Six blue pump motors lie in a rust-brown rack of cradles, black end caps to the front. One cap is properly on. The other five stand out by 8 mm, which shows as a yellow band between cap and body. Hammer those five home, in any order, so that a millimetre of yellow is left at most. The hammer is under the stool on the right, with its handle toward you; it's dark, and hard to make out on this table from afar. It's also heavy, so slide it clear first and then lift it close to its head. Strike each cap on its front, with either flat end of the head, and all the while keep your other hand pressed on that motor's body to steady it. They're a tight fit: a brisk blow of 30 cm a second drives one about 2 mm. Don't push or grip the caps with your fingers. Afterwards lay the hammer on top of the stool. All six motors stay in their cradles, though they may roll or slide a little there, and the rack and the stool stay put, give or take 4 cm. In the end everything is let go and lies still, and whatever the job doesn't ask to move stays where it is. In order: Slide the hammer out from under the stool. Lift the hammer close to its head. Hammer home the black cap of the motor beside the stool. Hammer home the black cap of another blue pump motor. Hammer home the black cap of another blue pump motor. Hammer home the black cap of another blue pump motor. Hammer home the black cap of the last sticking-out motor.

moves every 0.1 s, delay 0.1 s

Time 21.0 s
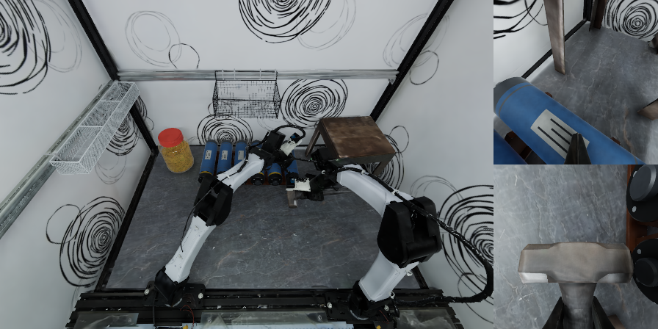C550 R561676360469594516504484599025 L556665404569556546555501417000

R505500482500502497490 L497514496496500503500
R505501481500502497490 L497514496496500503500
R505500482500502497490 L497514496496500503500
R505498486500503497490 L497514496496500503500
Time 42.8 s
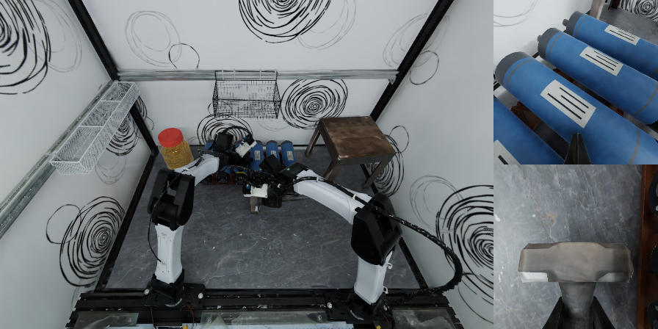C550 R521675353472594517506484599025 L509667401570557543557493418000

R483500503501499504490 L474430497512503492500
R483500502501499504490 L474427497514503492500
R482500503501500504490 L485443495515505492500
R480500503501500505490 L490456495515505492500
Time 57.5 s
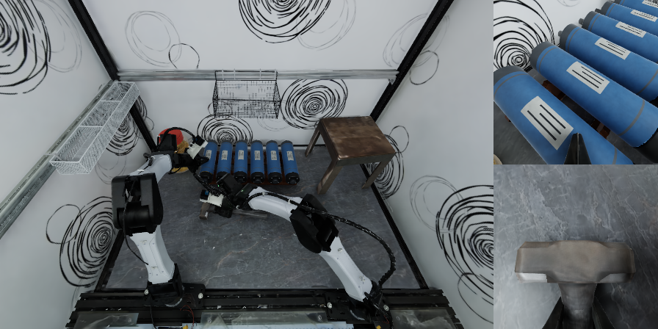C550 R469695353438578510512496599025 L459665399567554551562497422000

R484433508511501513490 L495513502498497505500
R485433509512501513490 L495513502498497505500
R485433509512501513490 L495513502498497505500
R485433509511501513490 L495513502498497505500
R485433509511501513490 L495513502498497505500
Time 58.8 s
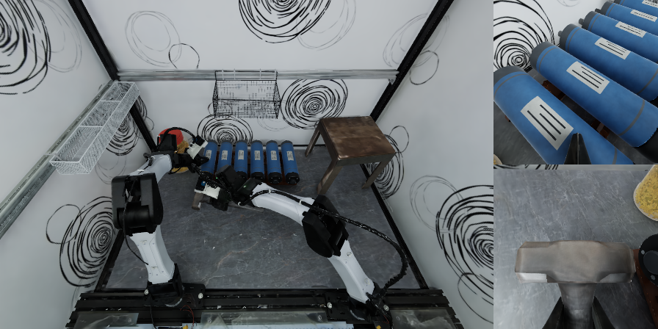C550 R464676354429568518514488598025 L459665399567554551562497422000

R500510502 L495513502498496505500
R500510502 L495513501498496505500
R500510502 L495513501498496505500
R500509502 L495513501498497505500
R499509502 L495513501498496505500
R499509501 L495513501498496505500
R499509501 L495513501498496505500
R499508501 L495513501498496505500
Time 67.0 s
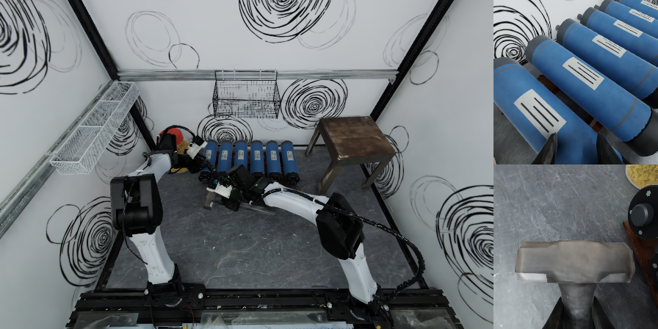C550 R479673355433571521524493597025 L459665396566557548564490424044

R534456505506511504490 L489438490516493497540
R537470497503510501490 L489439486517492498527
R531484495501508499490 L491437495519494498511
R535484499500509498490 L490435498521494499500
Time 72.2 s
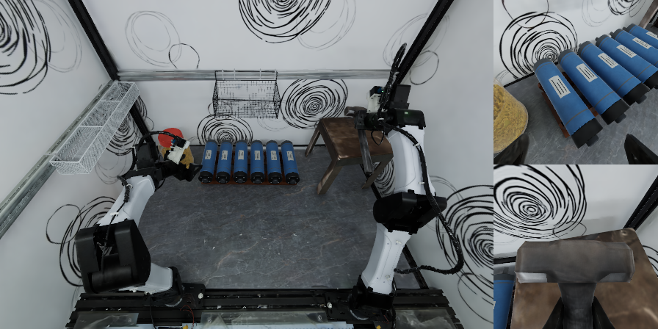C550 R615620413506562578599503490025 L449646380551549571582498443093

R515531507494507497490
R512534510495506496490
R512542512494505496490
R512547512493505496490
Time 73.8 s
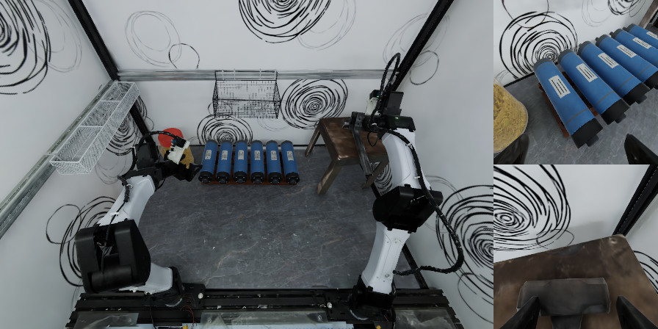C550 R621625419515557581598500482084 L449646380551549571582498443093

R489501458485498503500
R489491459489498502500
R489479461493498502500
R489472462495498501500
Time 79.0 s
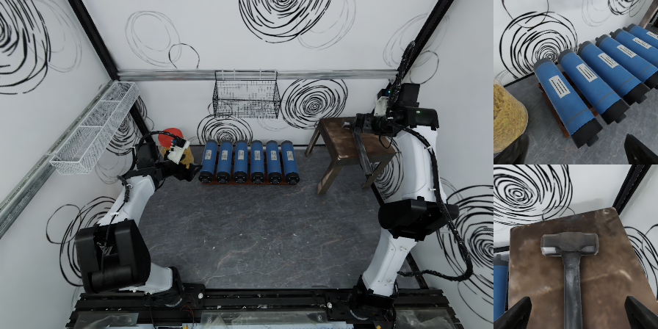C550 R617617401512568573599499484093 L449646380551549571582498443093

done
